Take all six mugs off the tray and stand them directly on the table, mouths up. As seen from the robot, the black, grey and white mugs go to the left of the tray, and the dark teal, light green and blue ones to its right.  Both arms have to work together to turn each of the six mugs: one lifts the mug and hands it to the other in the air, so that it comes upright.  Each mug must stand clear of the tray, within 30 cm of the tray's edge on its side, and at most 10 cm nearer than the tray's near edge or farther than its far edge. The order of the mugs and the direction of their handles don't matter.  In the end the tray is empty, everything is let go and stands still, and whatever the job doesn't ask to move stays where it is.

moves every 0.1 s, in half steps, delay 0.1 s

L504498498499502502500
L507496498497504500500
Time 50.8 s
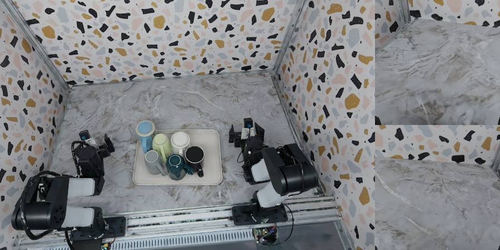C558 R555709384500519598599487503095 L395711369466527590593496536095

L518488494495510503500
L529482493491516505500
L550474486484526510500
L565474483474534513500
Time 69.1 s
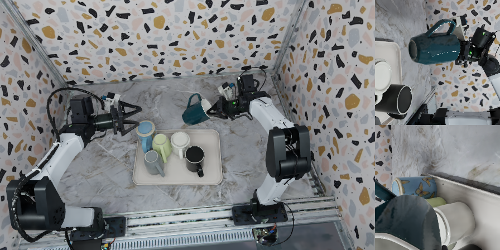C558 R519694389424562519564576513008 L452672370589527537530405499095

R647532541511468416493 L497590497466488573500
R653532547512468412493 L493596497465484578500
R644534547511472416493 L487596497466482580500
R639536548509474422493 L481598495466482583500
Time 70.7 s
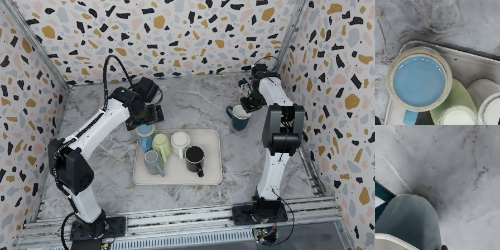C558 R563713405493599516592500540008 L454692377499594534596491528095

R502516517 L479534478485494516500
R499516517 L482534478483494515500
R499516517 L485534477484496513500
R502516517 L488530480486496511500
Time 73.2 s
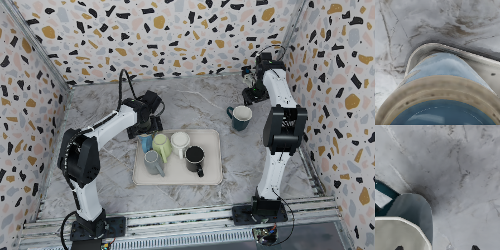C558 R565701408493598518592499539054 L449715379489596526595502532095

R498464483 L502512510
R499464489 L502510507
R499464492 L500510503
R499468494 L499510502
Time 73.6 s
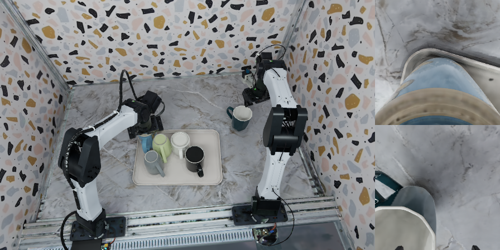C558 R565700406493598516592500539054 L449716380490596527595501532095

R499474494 L500510500
R498482496 L500510500
R498490499 L502508501
L502504501
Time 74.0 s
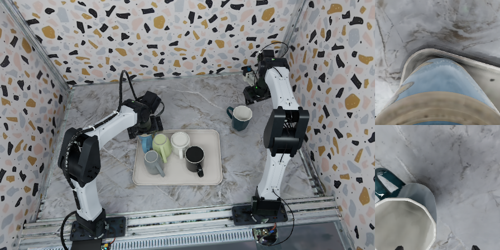C558 R565696405493598518592500539054 L449717380491596527595501531095

hold
hold
hold
hold
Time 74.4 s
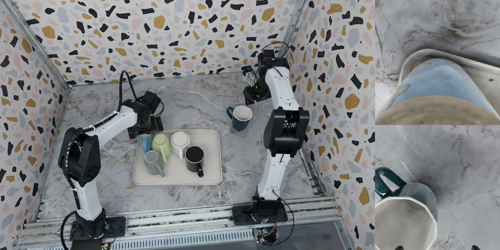C558 R565695405493598518592500539054 L449717381492596527595500530095

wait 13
L500500500499498502460
L500500500502498501460
L500498500500500500460
L500498500502500501460
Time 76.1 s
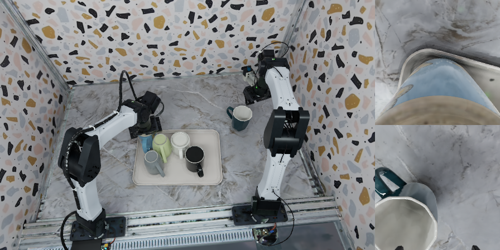C558 R565695405493598518592500539054 L449717381491596527595500530084

R494502498499502504500 L499494502500500500460
R489500494498502506500 L499490502
R476498485496504515500 L495474506
R462496477495506522500 L491458511
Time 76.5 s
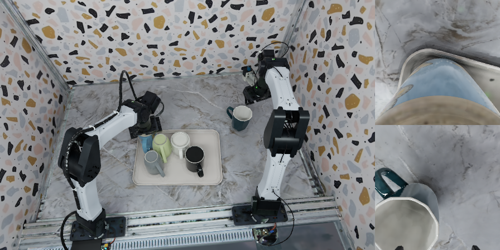C558 R564695405491598518592501539054 L449717380491596526595500530084

R442492466492508535500 L490426515
R427488454490510544500 L489400520
R407478443490512556500 L492370522507502498490
R394472434488516565500 L492358517507502498490
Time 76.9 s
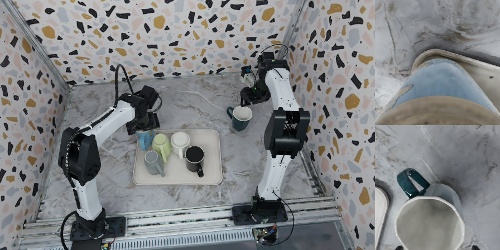C558 R558696401477596515592516536054 L447709382490596525595501532084

R380466432488518572500 L495364503503504493490
R371464434488518578500 L496374492502506488490
R364464439490516579500 L502400478500508477490
R366462443489516581500 L509416476502510466490
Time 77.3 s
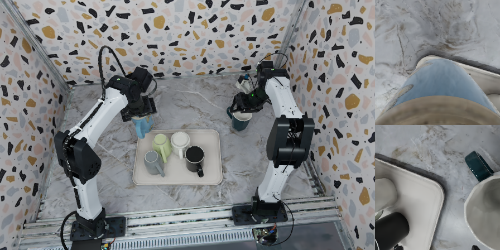C558 R543694389449585511584547525054 L447689385495596529595496532084

R372458448491516578500 L520434472506512445490
R378456453492516576500 L530428473515514430490
R387454458495516573500 L541424472526516413490
R397452465495514570500 L554422482534520401490
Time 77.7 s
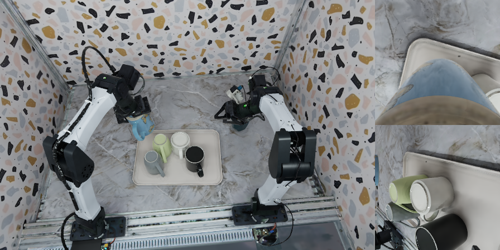C558 R525692379424564512565575513054 L446687379515596523592478533084

R408452474497512564500 L566424492539522395490
R415452480498512560500 L574422501543522390490
R424452482500510554500 L576414505545524390490
R430450482503508551500 L574402504548522390490
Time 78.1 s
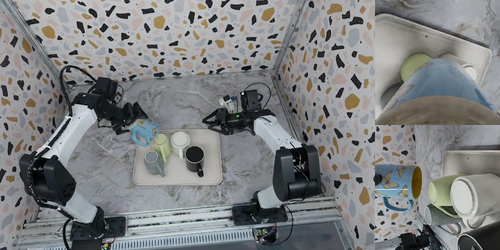C558 R512691372410542515542590504054 L448688373552581526575441531084

R436448487503508547500 L570390505549522395490
R442448486505508545500 L564382500551522399490
R450448488506508541500 L557376500551522408490
R458450489509510536500 L547374497551522415490
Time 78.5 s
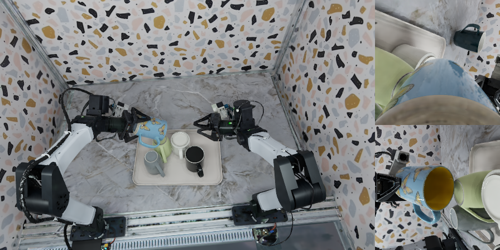C558 R502689367404524517524597497054 L455690371580551532543414528084

R467452494510510532500 L538374495551522428490
R473460496510510526500 L532372492550520438490
R482468501509508520500 L524378489549520449490
R486480501506508515500 L519388487546520460490
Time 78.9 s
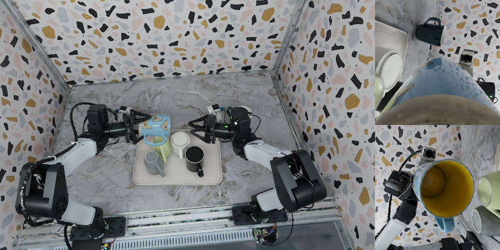C558 R498685365403512519512599498054 L459687371590525535518404523084

R493490502504506511500 L516404487541518472490
R494496501502506507500 L513420484538516479490
R497500500503504505500 L510430485534514486490
L507438485532512490490
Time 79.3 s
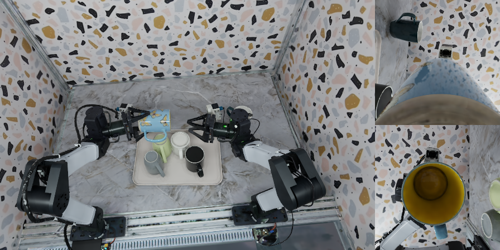C558 R496682365402507521507600499054 L460681372594508534503401516084

R497504497 L506444487529512493490
R497504497 L506450487528510494490
R497504497 L504456488525508497490
R499500502 L502464494523504498490
